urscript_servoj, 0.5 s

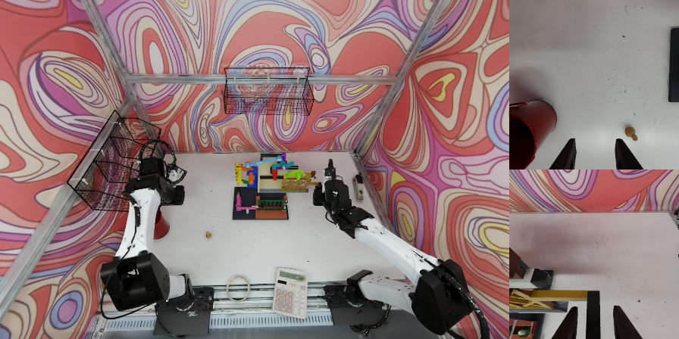R joints 23 68 42 -6 21 12, 355 -221 193, 87 -2 -50, -2 -100 0, 29. L joints 12 79 74 -62 7 11, 309 347 200, 40 -5 -91, -1 -100 5, 32. Camera -123 65 890, 64 -2 -77, -2 -100 1
servoj([0.4044, 1.1787, 0.7303, -0.0975, 0.3642, 0.2033]) # right
rq_move(173) # right
servoj([0.2166, 1.3769, 1.2907, -1.0756, 0.1216, 0.1932]) # left
rq_move(165) # left

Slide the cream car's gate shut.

servoj([0.4814, 1.2228, 0.7658, -0.1086, 0.4342, 0.2512]) # right
rq_move(208) # right
rq_move(162) # left
